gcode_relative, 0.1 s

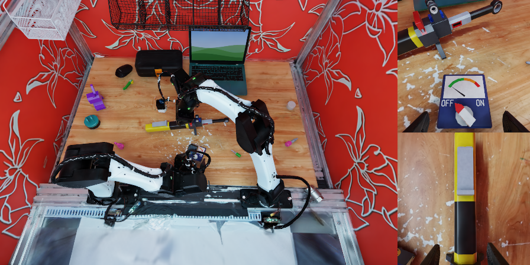R 308 54 99, -3 37 -93, 100 6 0, 48. L 144 -15 59, 80 -30 -52, -35 -94 0, 78. Camera -154 -33 869, 46 0 -89, 2 -100 1

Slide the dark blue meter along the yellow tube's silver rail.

T1 G91 G1 X0.0 Y0.0 Z0.0 A0.0 B0.0 C0.0 S48.5
T2 G91 G1 X0.0 Y0.0 Z0.0 A0.0 B0.0 C0.0 S77.6
